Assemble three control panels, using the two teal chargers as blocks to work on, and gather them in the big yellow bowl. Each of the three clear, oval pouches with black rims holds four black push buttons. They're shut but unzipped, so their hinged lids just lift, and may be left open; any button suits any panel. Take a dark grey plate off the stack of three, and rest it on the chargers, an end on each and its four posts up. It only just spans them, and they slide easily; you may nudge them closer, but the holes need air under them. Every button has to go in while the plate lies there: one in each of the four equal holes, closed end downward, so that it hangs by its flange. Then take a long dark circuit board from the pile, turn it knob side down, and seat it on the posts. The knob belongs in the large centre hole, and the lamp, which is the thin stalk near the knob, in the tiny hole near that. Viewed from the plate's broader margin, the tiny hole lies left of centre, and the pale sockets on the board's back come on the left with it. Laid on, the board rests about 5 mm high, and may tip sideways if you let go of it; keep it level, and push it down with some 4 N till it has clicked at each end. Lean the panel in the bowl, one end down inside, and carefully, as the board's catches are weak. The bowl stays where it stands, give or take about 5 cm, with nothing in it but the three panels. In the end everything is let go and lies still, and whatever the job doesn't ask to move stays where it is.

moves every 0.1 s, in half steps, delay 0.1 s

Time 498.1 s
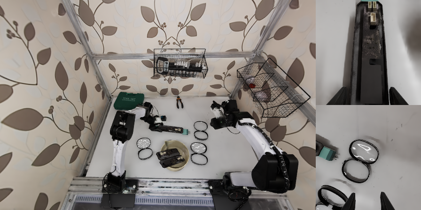C548 R577683371487588547596499529031 L496715385567573488484498401053

L502496501500500500487
L502498501500500500490
L503498502500500500491
L503496502500500500491
L502466501504500498490
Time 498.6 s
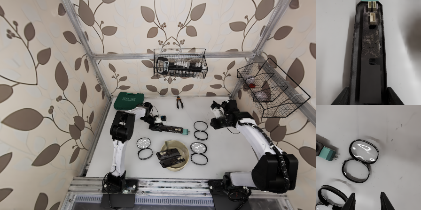C548 R577683371487588547596499529031 L496715385567573488484498401048

L503436500507500498490
L502392484510494497490
L503348470512490497490
L501354448512484497490
L495392429506478502490
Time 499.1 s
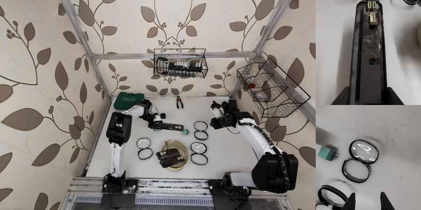C548 R577683371487588547596499529031 L495698383570572494487504401048

L493440415498476506490
L496476442495480506490
L494478448499478504490
L492476447504474505490
L491470428504472505490
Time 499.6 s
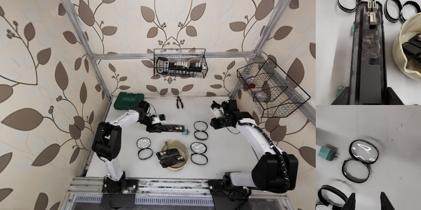C548 R577683371487588547596499529031 L493692368568573498498499400048

L498466449508478503490
L496466455508476503490
L492476450505472504490
L487478431501470506490
L491476448505474504490
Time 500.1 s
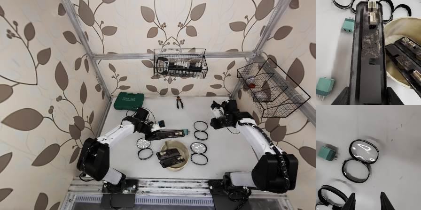C548 R577683371487588547596499529031 L491687353566575505510498400048

L490474453505472504490
L486482445501470506490
L482484430498468506490
L484484448499472504490
L482484450499468504490
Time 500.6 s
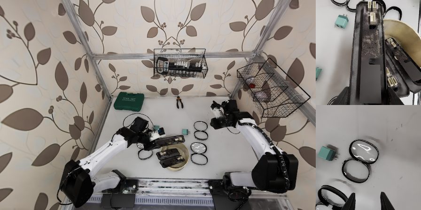C548 R577683371487588547596499529031 L490681337564576513522499402048

L481490449498466506490
L481492439500466507490
L480488453501468506490
L481496469501470506490
L483506480501472506490
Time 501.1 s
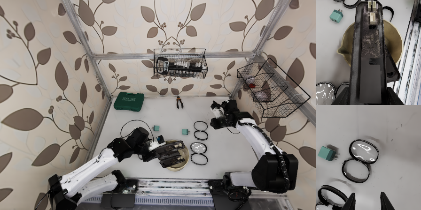C548 R577683371487588547596499529031 L489678324560578518532497405048

L487508483501476506490
L489506487503478502490
L492500494504480501490
L492500497507482500490
L494498501508484499490
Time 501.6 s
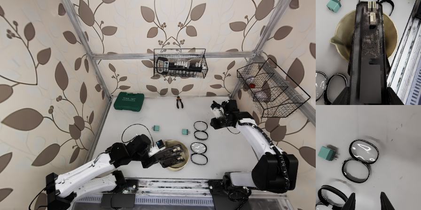C548 R577683371487588547596499529031 L487680318556581520538496408048

L496498499508486499490
L496498499507486498490
L498496503507488498490
L497496510508488496490
L498496513510490497490
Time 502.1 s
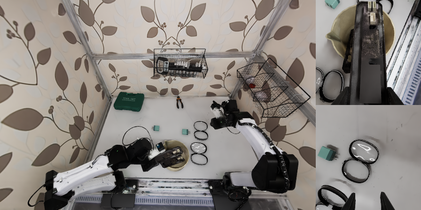C548 R577683371487588547596499529031 L487680315554581521541496409048

L498494513510492497490
L501494513508494496490
L501494513508494496490
L502494511508494496490
L503494510506496495490
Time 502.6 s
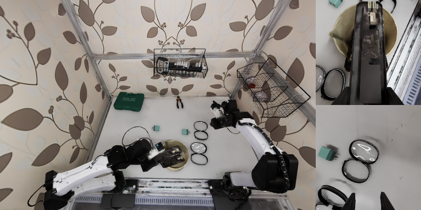C548 R577683371487588547596499529031 L486680315553581523543497410048

L507492508505498496490
L506494505
L505496504
L503498500
L503498500
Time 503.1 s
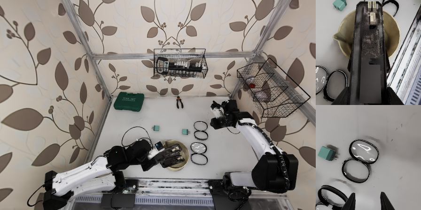C548 R577683371487588547596499529031 L486680316554580526545499411048

hold
hold
L506506502495500506490
L511514506491500516490
L517522507487500525490
L520522510486500529490
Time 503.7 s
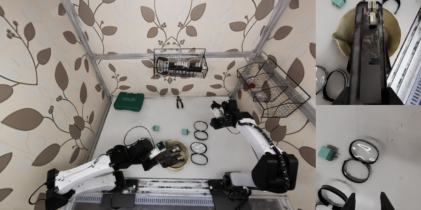C548 R577683371487588547596499529031 L488682317550583524545499411048

L518522509485500531490
L515522506485498531490
L515522506485498531490
L512526507485498531490
L511526508487498528490
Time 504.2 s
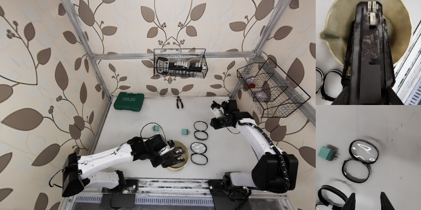C548 R577683371487588547596499529031 L494688320533593515545499411048

L510524507488500523490
L508520506490500520490
L504516505491500516490
L502512504492500514490
L499510502493500512490
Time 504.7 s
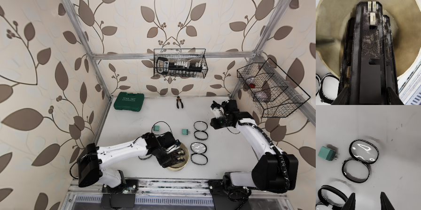C548 R577683371487588547596499529031 L499692322522597510545499411048

L499510502493500512490
L499512502493500512490
L499512502493500512490
L494508501494500511490
L491504498496500509490
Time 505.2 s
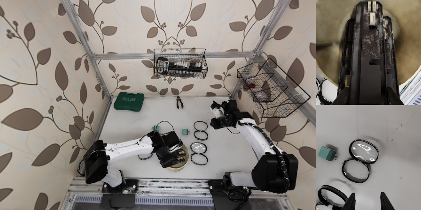C548 R577683371487588547596499529031 L501695324518598508546499411048

L490500497495500506490
L490500497495500506490
L490500497495500506490
L488500496495500506490
L488500496495500506490
L491502496496500505490
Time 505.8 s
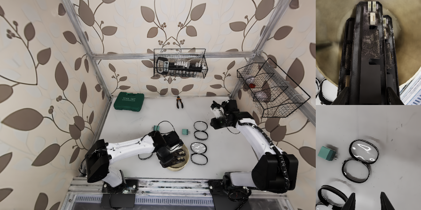C548 R577683371487588547596499529031 L501695323516598508546500411048

L494502498
L496502499
L496502499
hold
hold
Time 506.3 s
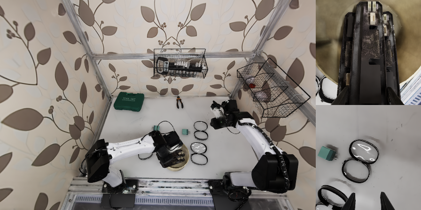C548 R577683371487588547596499529031 L500695323515599507546500411048

L497500500500500500514
L497500500499500502512
L497500500500500500508
hold
hold
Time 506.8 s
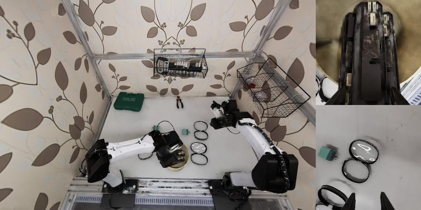C548 R577683371487588547596499529031 L500695323515599507546499411059

hold
L494480495
L489458494
L478428499504506491500
L469404505509512477500
L456412510513518465500
L450428510514524461500
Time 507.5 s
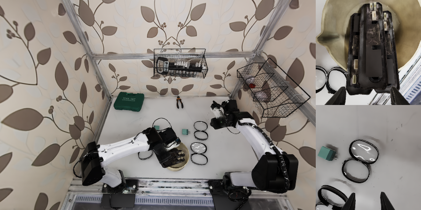C548 R577683371487588547596499529031 L496685324520598509544499410059

L447458508513530462500
L452476507512534464500
L480486503510530473500
L492482501510530473500
L496482502510528473500
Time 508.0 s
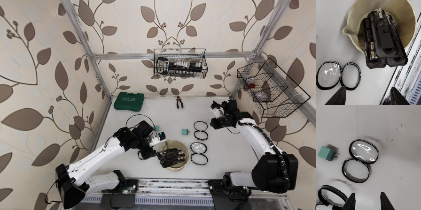C548 R577683371487588547596499529031 L483677327541591512533497406059

L488482506510524473500
L493482502511522476500
L500484500509522477500
L503488500507518480500
L500490500505514484500
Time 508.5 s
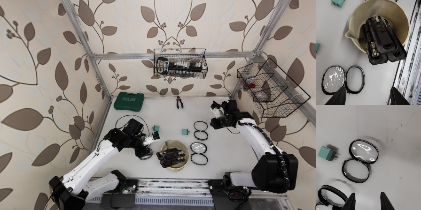C548 R577683371487588547596499529031 L478675329550586512527498404059

L500490500505514484500
L498490499505512484500
L497492498503512485500
L502494494504512488500
L509496492503510490500
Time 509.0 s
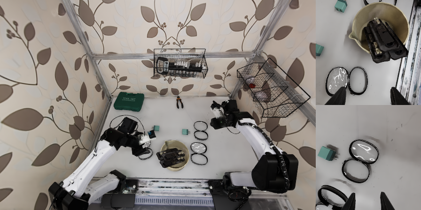C548 R577683371487588547596499529031 L476674330556582512524498403059

L512496491502508491500
L510496493500506493500
L509496494500506493500
L509496494500506493500
L508498496502504494500
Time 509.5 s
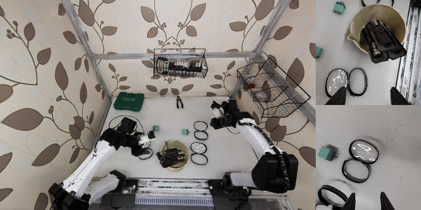C548 R577683371487588547596499529031 L476674329558581510520498402059

L506498499
L506498502
L504496505
L502498504
hold
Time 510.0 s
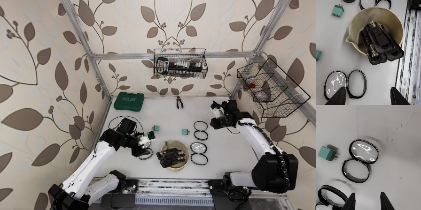C548 R577683371487588547596499529031 L477674329560580510520498402059

hold
hold
hold
hold
hold
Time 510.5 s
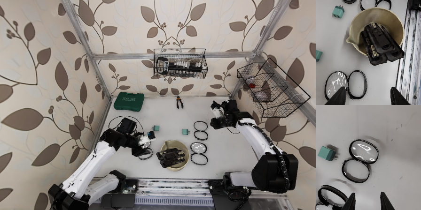C548 R577683371487588547596499529031 L477673329560579511520498402059

hold
hold
hold
hold
hold
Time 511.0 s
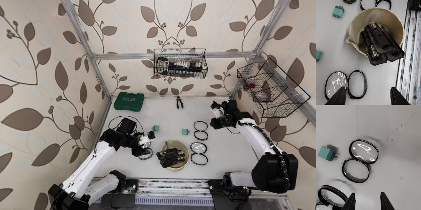C548 R577683371487588547596499529031 L477673329560579511520498402059

hold
hold
hold
hold
hold
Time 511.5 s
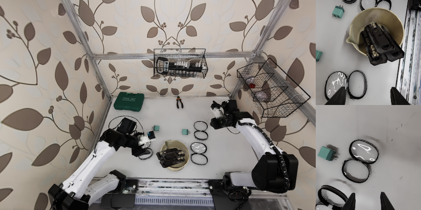C548 R577683371487588547596499529031 L477673329560579511520498402059

done
